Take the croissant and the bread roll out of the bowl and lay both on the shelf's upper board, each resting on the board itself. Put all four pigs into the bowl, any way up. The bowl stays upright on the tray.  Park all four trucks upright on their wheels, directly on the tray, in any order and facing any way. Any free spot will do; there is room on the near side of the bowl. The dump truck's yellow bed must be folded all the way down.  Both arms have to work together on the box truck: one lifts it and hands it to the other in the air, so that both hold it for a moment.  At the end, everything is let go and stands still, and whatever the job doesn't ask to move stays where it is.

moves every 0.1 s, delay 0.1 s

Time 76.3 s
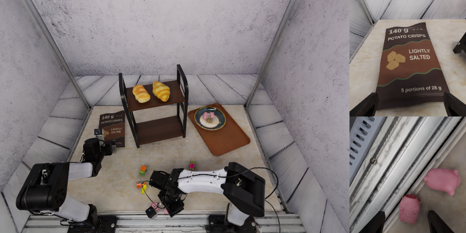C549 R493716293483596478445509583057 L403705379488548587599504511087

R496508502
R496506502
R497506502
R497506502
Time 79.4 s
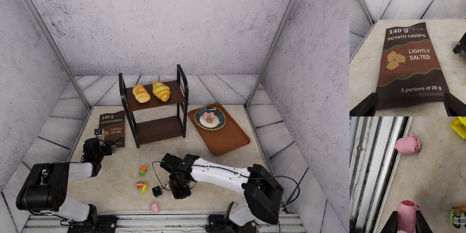C549 R501704307478597486471507595021 L403705379488548587599504511087

R521477539504516504500
R521479538504516504500
R520481536504515503500
R520483537504515503500
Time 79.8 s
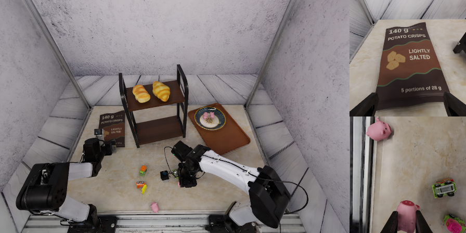C549 R509700320474596493493505600021 L403705379488548587599504511087

R521483538505515503500
R520485537505514503500
R521485537505514503500
R521485538505515504500
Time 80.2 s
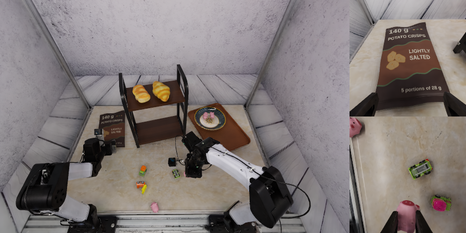C549 R516698329472596500509503600021 L403705379488548587599504511087

R519485537504514503500
R519486538504515503500
R519486539504516503500
R519487536504515503500
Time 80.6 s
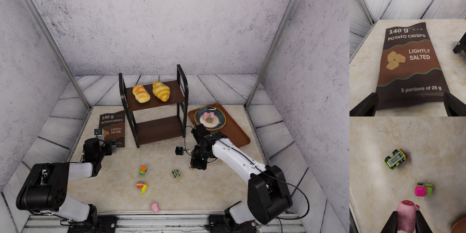C549 R523696340472596506525501597021 L403705379488548587599504511087

R519488539504516504500
R519489543505517504500
R517490541505517504500
R517491544506517504500
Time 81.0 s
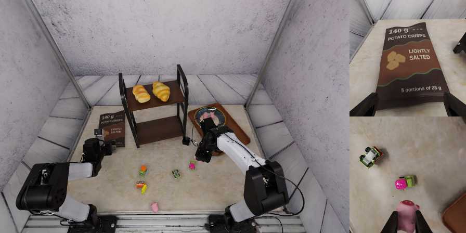C549 R530695350472595512542501591021 L403705379488548587599504511087

R518491545506518504500
R517492545506517503500
R518492547506518503500
R519493548507519503500
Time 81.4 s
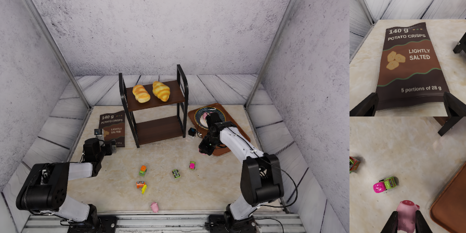C549 R536696360473595518557501582021 L403705379488548587599504511087

R519493546507518503500
R520494548507519503500
R520494550507520503500
R520494548507519503500
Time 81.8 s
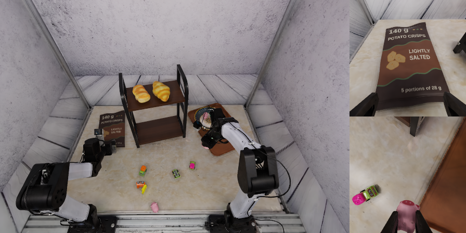C549 R541697372475594524570500571021 L403705379488548587599504511087

R522495549507519502500
R523495550507520502500
R522495549508519502500
R523496550508519502500
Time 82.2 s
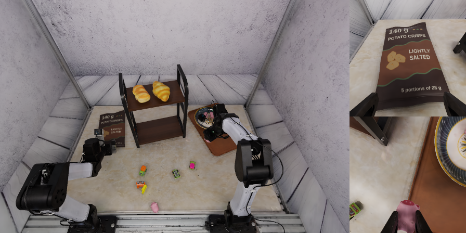C549 R547700384479593530582500557021 L403705379488548587599504511087

R523497550508520502500
R523496551508519502500
R524497551508520502500
R525498551508520502500
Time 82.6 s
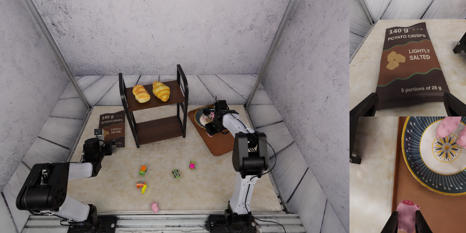C549 R552702396484592536591500542021 L403705379488548587599504511087

R526498551508520501500
R527500552508520501500
R527501551508520501500
R526502548508519501500
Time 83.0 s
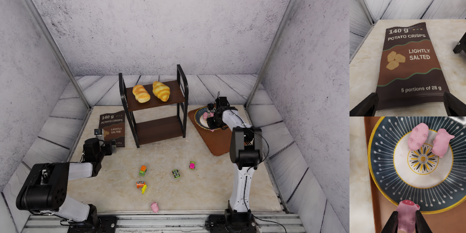C549 R558706408489591541597500525021 L403705379488548587599504511087

R522499538507515501500
R519500532507513501500
R517500528507512500500
R516501527507511500500
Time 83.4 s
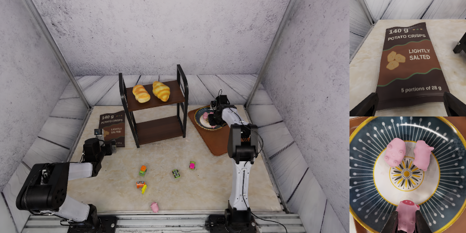C549 R562710417494590543599501512020 L403705379488548587599504511087

R515501526507510500506
R514498522507508500500
R513496519506506499500
R511497516506504499506
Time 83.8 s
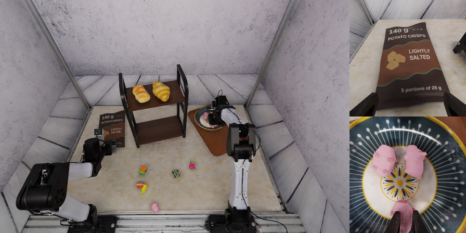C549 R564713421497589545600502505015 L403705379488548587599504511087

R510499515506503499500
R510501513505503499500
R510504511505502499506
R509505509504502499500
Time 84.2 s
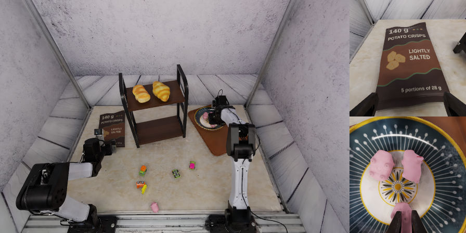C549 R564713422497588547600501504012 L403705379488548587599504511087

R509504508503502499500
R509503507503502499506
R509503507502502499500
R509503506502502499500
